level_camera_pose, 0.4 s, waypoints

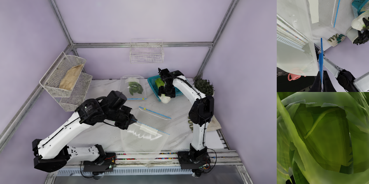R 199 706 552, 1 99 17, 98 2 -18, 67. L -24 552 277, 62 76 16, 36 -47 81, 3. Camera 874, -1 76 65, 100 1 0
R550677388501599517598502482067 L494638319562576516536453581003

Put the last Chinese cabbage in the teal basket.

R578672422499591542600501500065 L494638319562576517536453581000
